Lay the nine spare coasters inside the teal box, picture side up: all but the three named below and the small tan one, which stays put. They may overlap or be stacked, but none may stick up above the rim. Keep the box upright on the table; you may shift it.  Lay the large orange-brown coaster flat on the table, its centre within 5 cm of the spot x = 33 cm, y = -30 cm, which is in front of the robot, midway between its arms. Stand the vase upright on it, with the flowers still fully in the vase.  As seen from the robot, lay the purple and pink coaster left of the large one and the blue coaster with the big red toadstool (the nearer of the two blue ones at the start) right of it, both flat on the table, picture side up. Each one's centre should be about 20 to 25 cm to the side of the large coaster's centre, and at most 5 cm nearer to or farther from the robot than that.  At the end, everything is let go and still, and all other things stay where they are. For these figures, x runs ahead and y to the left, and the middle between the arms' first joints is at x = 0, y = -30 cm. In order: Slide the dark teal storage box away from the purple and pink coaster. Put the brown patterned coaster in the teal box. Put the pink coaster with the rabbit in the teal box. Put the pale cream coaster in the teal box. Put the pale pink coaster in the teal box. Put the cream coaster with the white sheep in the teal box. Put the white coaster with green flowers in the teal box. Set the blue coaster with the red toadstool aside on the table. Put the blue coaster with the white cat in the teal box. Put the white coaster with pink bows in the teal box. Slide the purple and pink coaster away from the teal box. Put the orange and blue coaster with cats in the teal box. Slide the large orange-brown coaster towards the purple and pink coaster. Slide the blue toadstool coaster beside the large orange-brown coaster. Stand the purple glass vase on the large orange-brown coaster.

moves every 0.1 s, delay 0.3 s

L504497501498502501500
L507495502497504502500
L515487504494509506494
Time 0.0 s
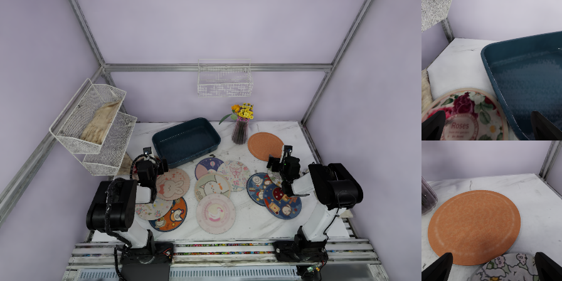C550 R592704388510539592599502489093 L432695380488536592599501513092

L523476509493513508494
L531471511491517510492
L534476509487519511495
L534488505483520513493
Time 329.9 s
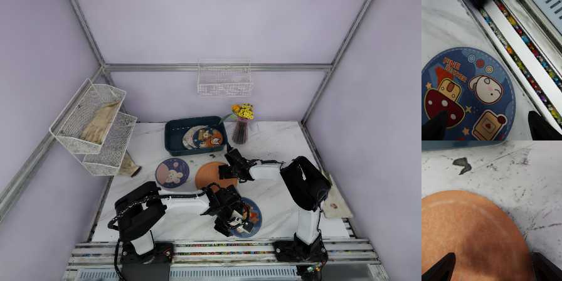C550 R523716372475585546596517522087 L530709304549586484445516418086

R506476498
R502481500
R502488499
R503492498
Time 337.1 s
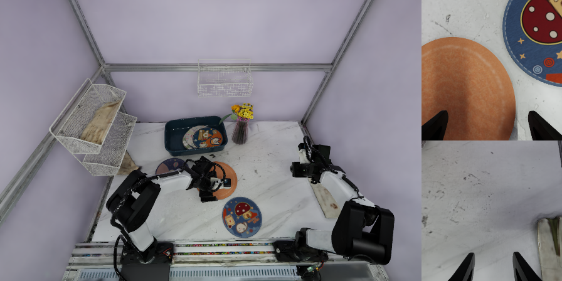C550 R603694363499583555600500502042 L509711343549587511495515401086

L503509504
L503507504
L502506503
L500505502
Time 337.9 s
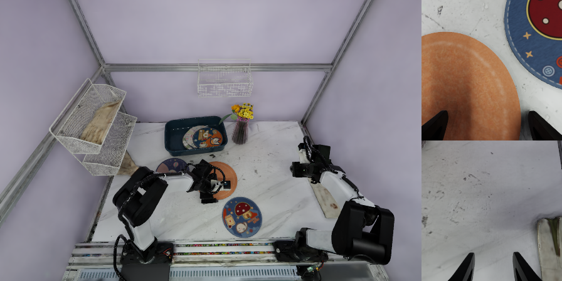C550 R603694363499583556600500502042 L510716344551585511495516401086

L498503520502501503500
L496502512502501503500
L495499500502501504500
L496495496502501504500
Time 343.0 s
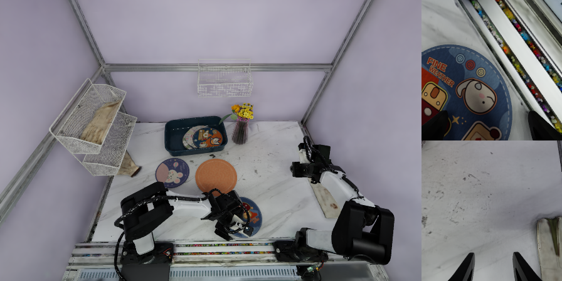C550 R603694363499583555600500502042 L530715302548587485446515417086

L499506504500497500500
L500506507500497502500
L501505511500497503500
L505505519500497503500
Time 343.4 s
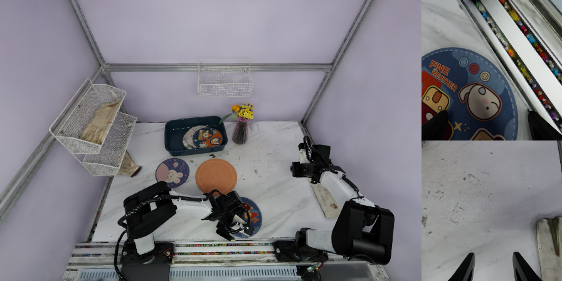C550 R603694363499583555600500502042 L532716303550585485447517417086

L509505525500498503500
L511505533501498503500
L512505536501498503500
L512505538502498503500
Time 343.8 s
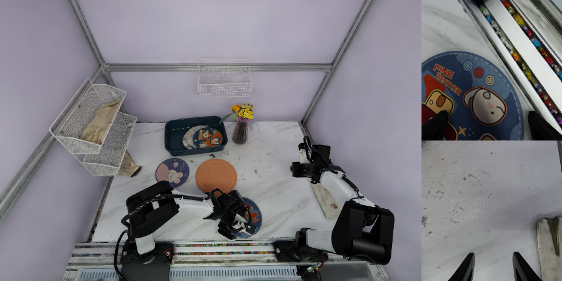C550 R603694363499583555600500502042 L535716305551585484447516417086

L511505538502498503500
L511505538502498504500
L510505537502499504500
L510505537502499504500
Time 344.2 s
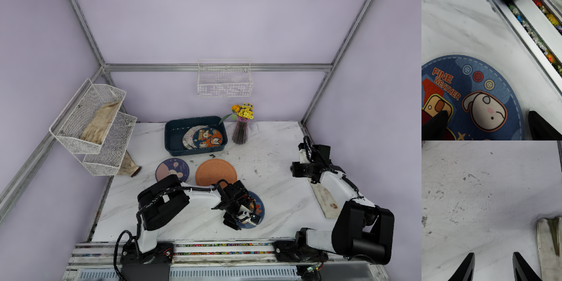C550 R603694363499583555600500502042 L541716314552584484448516416087

L510505536501499504500
L510506536501499504500
L510505536501499504500
L509506536501499504500
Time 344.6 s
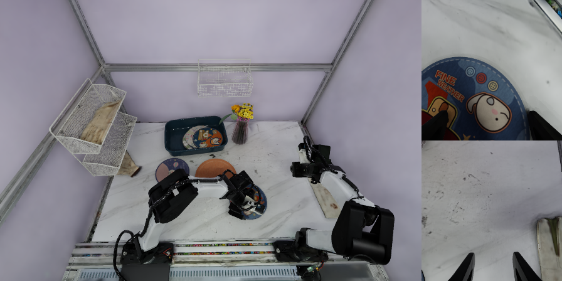C550 R603694363499583555600500502042 L547716324552584485448517416087

L508506536500499504500
L508506536500499504500
L508506535500499504500
L507506534500498504500
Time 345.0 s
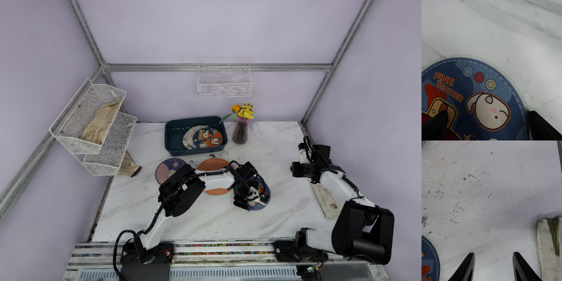C550 R603694363499583555600500502042 L553716333552584485448517417087

L507506533499498504500
L507506533499498504500
L507506533499499504500
L501506525499499505500
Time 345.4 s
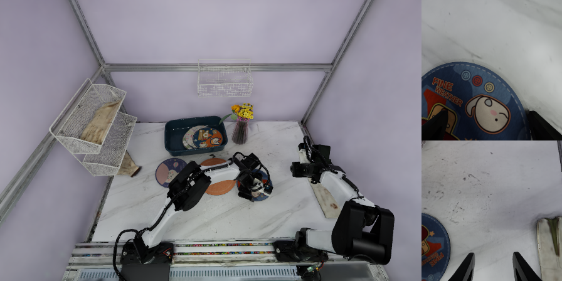C550 R603694363499583555600500502042 L560716345552584486448518417087

L496506516498499505500
L489503504498499505500
L486500499498498504500
L485493496499498504500
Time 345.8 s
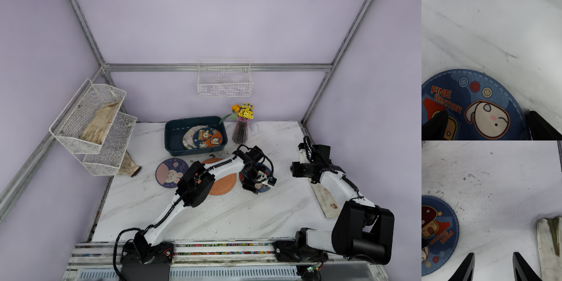C550 R603694363499583555600500502042 L565716352552584487448519417087

L483485494499498504500
L484478495499498504500
L487471497499498503500
L492471500
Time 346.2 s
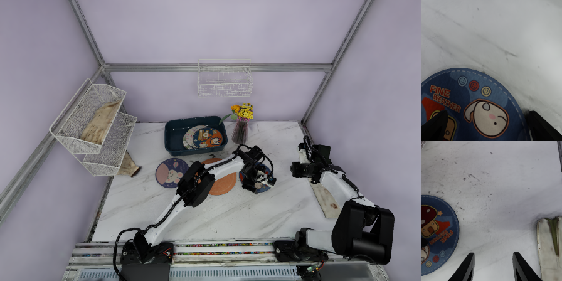C550 R603694363499583555600500502042 L564716352552585486448518417087

L495471502
L498471504
L499470506503498498500
L500470507503498497500
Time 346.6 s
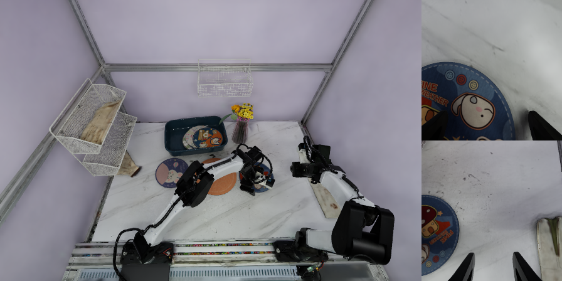C550 R603694363499583555600500502042 L560716350547587483447512416087

L501470507503498497500
L502473506503499497500
L501482505502499498500
L498495503
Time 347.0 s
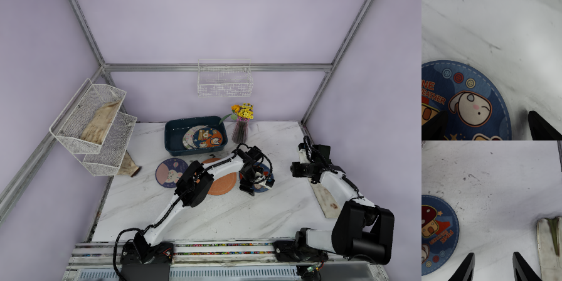C550 R603694363499583555600500502042 L560713350547587484447513416087

L496506501
L496509500
L498508500
L499508500
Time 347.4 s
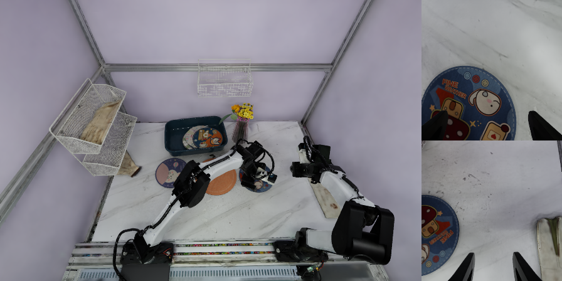C550 R603694363499583555600500502042 L561706351550586486448517416087

L499507499
L499507499
L499507499
L499507499
L499507499
R498500502501499500500 L494506499499497500500
R495500504502499501500 L488505499499494500500
R490499509505498502500 L475500499499488499500
R485500512507496502500 L470480503502482495500
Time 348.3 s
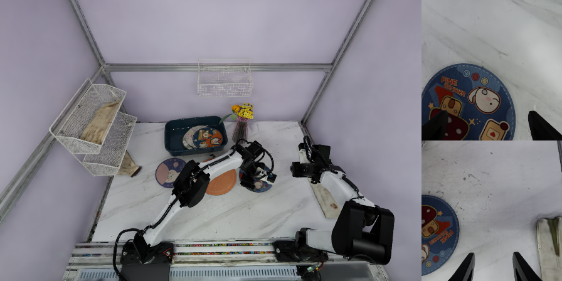C550 R603694363499583556600500502042 L560708351549586486449516416087

R480501515509495503504 L469462508506478491494
R476504514509495504500 L472457513508476489494
R481506509506496504500 L486465514507482490500
R482504510507496504500 L484474512506482492500
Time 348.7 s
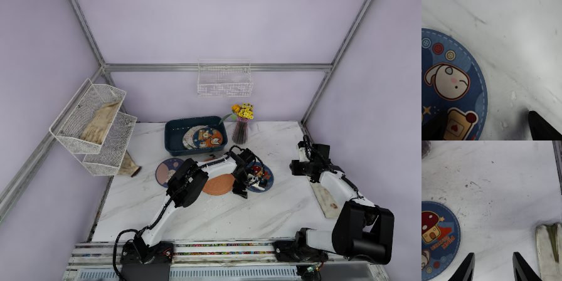C550 R602692367498579561600499504043 L546715347545588487461506408084

R482503512508496504500 L478480510505480493500
R483504509506496504500 L479483505504484495500
R481505510507496504508 L477476509504482493493
R480504511508496504508 L477473512506480492493
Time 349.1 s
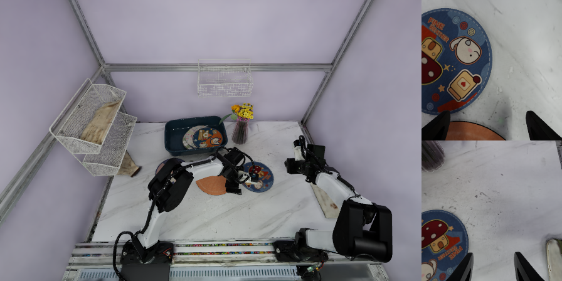C550 R598692371495575566600500507046 L538710348550587498478510403081

R482504508506496504500 L480477508505483493500
R482503509507496504500 L477478508505482494500
R481502511508496504500 L475478509505480493500
R483504508507496504500 L478481507504484495500
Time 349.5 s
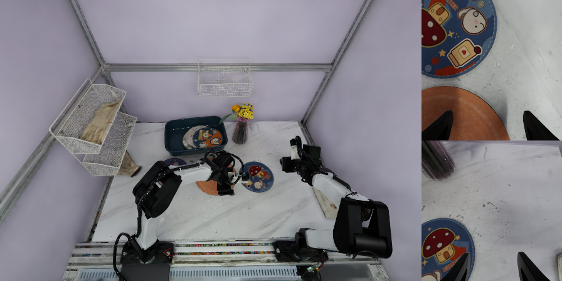C550 R593692375491569572599502511053 L526708347550587507499509400075

R482504509507496504507 L474479508504482495493
R481501511509496504507 L473479509505480494493
R483501509507496503500 L476483505504483495500
R481501509508495503500 L473482506504482495500
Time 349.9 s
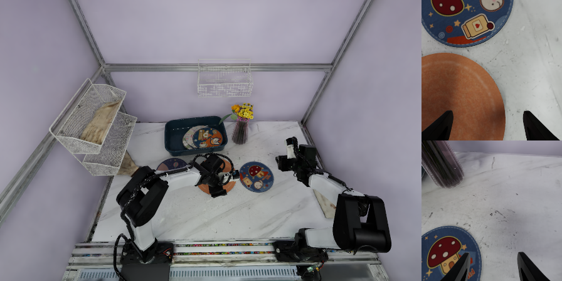C550 R589692378488564576599503514056 L517706348549585516516509402072

R481501511509495504500 L471481508505480495500
R483502508507496503500 L475484506504484496500
R481502508507495504508 L472483506504482496493
R481499510509495504508 L469484506504480496493
